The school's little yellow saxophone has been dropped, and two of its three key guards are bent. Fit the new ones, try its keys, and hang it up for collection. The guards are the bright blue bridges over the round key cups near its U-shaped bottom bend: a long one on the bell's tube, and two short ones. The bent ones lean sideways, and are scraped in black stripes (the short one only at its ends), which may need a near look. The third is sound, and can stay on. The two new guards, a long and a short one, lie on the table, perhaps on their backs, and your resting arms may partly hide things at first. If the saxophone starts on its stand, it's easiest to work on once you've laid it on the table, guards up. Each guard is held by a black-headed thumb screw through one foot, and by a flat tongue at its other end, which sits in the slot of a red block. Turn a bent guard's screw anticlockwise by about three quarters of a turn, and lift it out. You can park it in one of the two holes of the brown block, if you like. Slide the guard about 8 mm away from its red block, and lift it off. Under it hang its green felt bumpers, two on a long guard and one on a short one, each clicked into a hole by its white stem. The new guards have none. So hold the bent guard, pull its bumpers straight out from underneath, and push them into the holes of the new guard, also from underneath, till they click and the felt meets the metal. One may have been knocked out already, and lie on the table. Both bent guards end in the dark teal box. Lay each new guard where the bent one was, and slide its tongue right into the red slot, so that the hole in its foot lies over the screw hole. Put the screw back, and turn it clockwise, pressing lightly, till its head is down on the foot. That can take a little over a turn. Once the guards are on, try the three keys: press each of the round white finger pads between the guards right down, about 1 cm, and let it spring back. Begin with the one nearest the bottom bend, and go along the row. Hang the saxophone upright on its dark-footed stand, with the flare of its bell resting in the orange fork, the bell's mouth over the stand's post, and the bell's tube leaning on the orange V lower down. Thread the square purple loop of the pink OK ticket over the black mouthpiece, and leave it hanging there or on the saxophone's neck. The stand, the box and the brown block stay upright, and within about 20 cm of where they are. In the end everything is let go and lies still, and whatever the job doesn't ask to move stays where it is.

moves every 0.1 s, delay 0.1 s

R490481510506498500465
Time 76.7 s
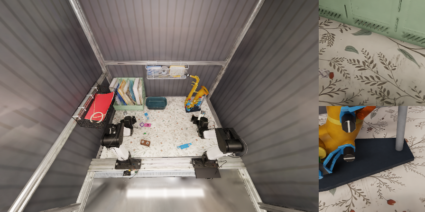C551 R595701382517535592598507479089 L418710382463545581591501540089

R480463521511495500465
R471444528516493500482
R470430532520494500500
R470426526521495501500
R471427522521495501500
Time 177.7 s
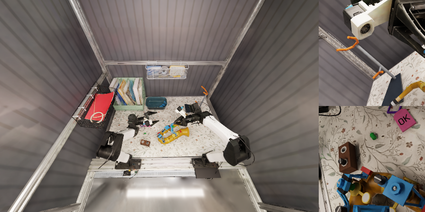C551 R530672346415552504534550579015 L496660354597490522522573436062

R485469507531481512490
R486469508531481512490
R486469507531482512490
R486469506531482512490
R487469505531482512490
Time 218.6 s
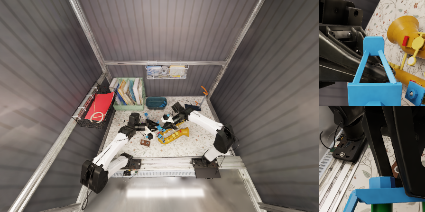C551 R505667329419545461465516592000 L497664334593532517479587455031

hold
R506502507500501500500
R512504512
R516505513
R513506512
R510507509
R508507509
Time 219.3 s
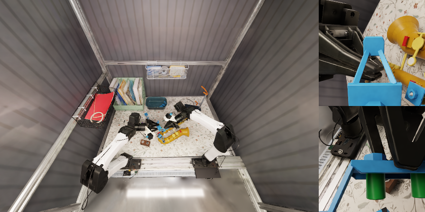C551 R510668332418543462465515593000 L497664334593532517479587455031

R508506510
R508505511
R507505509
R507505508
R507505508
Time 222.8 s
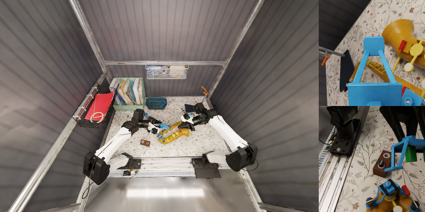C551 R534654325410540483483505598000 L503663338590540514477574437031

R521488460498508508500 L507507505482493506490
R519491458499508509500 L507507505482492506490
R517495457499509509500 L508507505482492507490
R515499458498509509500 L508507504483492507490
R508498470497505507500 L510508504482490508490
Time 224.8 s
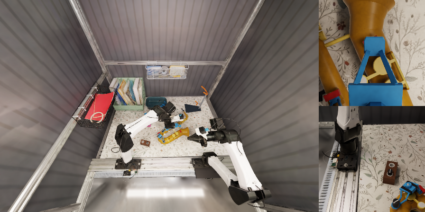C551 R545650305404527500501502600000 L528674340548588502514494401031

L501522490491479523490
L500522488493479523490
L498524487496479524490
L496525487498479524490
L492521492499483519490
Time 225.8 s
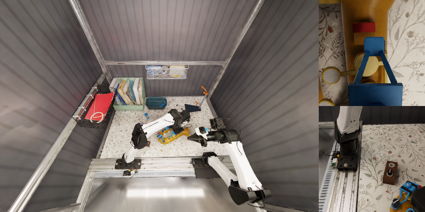C551 R545650305404527500501502600000 L534684333515599504549496413031

L494520500500498506490
L494519500500499506490
L495518500500499505490
L494518499500499505490
L494517499500500505490
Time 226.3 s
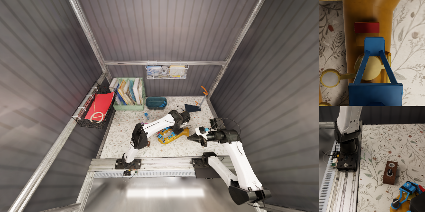C551 R545650305404527500501502600000 L534687333514599505550497414031

L494514499500500505490
L494511500500500505490
L493511500500500505490
L493511500500500505490
L493511499499500504490
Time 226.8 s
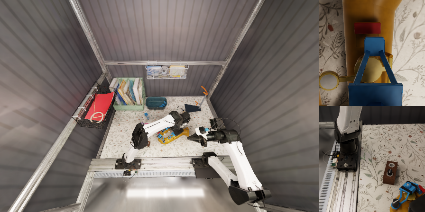C551 R545650305404527500501502600000 L534689333513599505551498414031

L495508499499500503490
L498504500
hold
hold
hold
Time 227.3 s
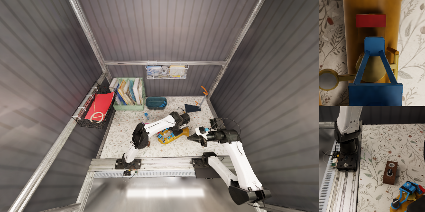C551 R545650305404528500501502600000 L533692333509599505551499414031

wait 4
L500500501
L501502502
L500504503500499500490
L500505504
L500507503
L500509502
L500508501
L499507501
L500505501
L499505501
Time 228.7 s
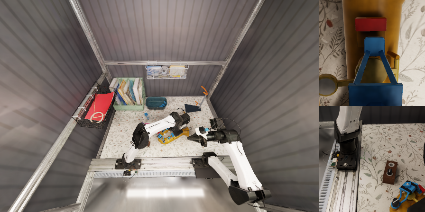C551 R545650305404528500501502600000 L533693333510599505551499414031

L499505501
L498505501
L498504501
L499502501
hold
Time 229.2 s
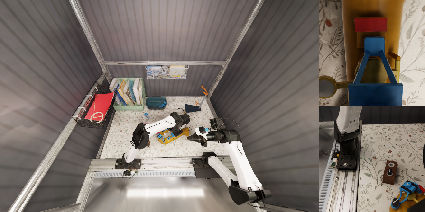C551 R545650305404528500501502600000 L533694333509599505551499414031

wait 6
L500499501500499500490
hold
hold
L500498500
L500497500
L500498500
L500498500
L500498500
L500498500
L500498500
L500498500
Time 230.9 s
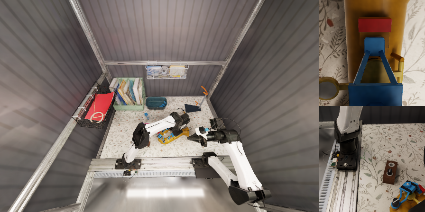C551 R545650305404528500501502600000 L533694334509600504552499414031

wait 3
L499500499
L498502499500500501490
L497503498
L496504497499500502490
L495506497499500503490
L494507496498500503490
L493508496498501504490
L493509495498501504490
L492511495497501505490
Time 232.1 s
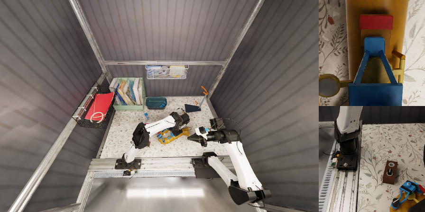C551 R545650305404528500501502600000 L532694334508600504552500415031

L491512494497501505490
L491512494497501505490
L491512494497501505490
L493512495497501504490
L494512496498501504490
L496511497498501503490
L497511498499501502490
L498511498
L499511499500501501490
L502511501500501499490
L505511503501501498490
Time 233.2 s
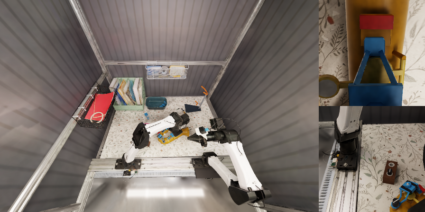C551 R545650305404528500501502600000 L532694333508600504552500415031

L505510503
L507510504502501498490
L509510505502501497490
L508509504502501497490
L506509503
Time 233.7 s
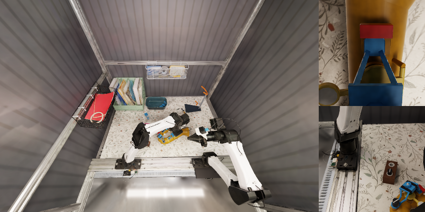C551 R545650305404528500501502600000 L534695334511599506552500415031

L504508502
L503508502
L503508502
L503508501
L503508502
L503508502
L503508502
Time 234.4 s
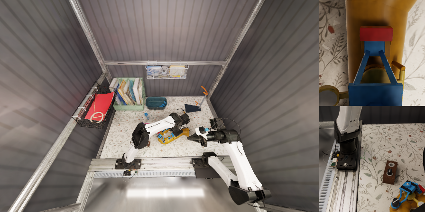C551 R545650305404528500501502600000 L534695334511599506552499415031

L503508502
L502508501500500500490
L501508500499501501490
L499508499
L498508498499501502490
L497507497498501503490
L496507497498501504490
L497507497498501503490
L497506497498501503490
L500506499499501502490
L503506500500501501490
L503506501
L506505502501501499490
L508505504501501498490
L508505504
L507505504
L507505503
L507505503
L507505503
L507505503
L507505503
L507505503
L506505503
L503504501
L503504501
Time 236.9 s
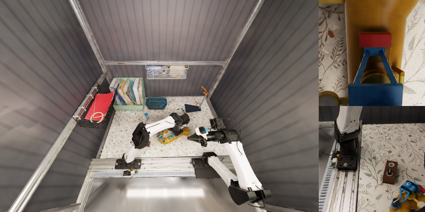C551 R545650305404528500501502600000 L535695335512599507552499414031

L503504501
L503504501
L502502501500500500515
L500500500500500500515
L500500500500500500514
L497495498
L496490497
L495489497
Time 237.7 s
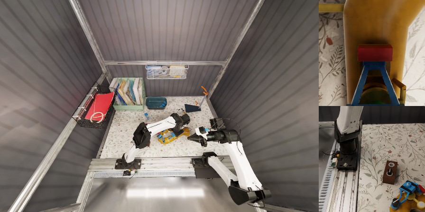C551 R545650305404528500501502600000 L536698336513599507552499414045

L495483497
L494477497
L494469496
L493466495
L484467495498494502500
L475471495496489503500
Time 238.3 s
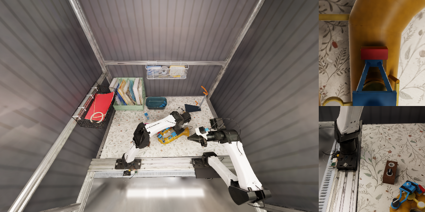C551 R545650305404528500501502600000 L538690337516598509552499414045

L465480495495482504500
L460481496495476503500
L457481495496473501500
L457478494496472500500
L459478494497471499500
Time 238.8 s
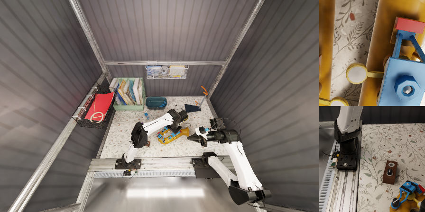C551 R545650305404528500501502600000 L528690337509599506569498427045

L461480494498471498500
L461484492498471499500
L462485492498471498500
L464485492499471498500
L463487491499470498500
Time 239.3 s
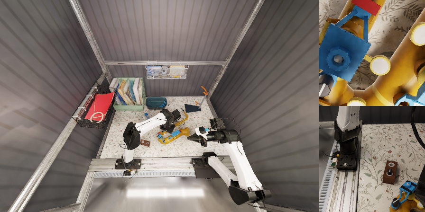C551 R545650305404528500501502600000 L515689336506600504589497454045

L464488490499471498500
L464489489499471499500
L464491489499471499500
L464492487499470499500
L463494486499470499500
